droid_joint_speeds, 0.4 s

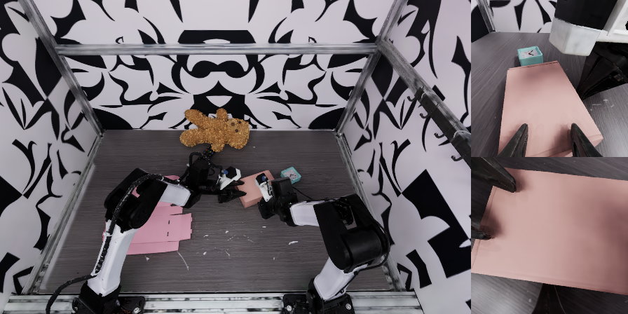R joints 17 96 36 10 -9 -10, 350 -171 24, 55 33 -77, 50 -87 -1, 0. L joints -33 133 72 37 46 20, 392 -92 54, 13 -94 -30, -99 -13 -3, 45. Camera -120 -52 878, 63 -2 -78, -1 -100 1

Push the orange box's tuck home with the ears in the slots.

[0.00, 0.02, 0.00, 0.05, -0.01, -0.01, 1.00, 0.00, 0.00, 0.00, -0.01, 0.01, -0.01, 0.53]
